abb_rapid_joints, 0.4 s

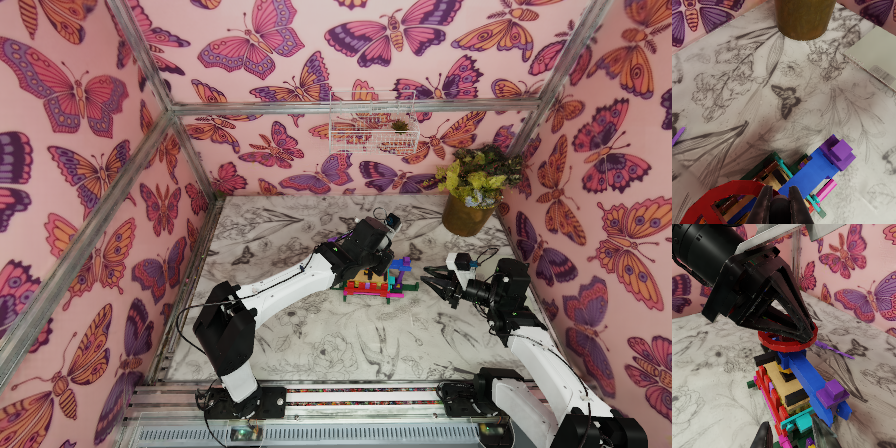R joints -3 52 24 6 -62 -20, 251 -168 214, 49 86 -16, 87 -49 1, 23. L joints -50 99 81 -22 -3 -3, 328 -67 210, 54 -54 -64, -71 -70 0, 13. Camera -120 61 885, 63 1 -78, -1 -100 -2
T_ROB_R: MoveAbsJ [-3.3,51.9,24.1,6.2,-62.3,-20.4], vmax, fine, tool0;
T_ROB_R: g_MoveTo 22.6;
T_ROB_L: MoveAbsJ [-49.7,98.8,80.6,-22.4,-3.4,-2.8], vmax, fine, tool0;
T_ROB_L: g_MoveTo 13.4;

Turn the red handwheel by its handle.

T_ROB_R: g_MoveTo 22.9;
T_ROB_L: MoveAbsJ [-50.9,95.7,77.3,-22.2,-4.3,-4.4], vmax, fine, tool0;
T_ROB_L: g_MoveTo 7.4;
